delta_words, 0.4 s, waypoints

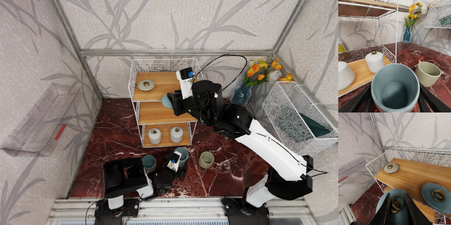R 17 402 416, -56 29 78, 83 16 54, 30. L 61 768 331, 49 14 86, 87 -1 -49, 78. Camera 880, 0 77 63, 100 -1 0

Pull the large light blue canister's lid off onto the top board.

R left 30 down 4 away 51 cw 2 close 30 L left 12 down 24 away 2 tipnear 1 ccw 14 tipleft 2 close 15
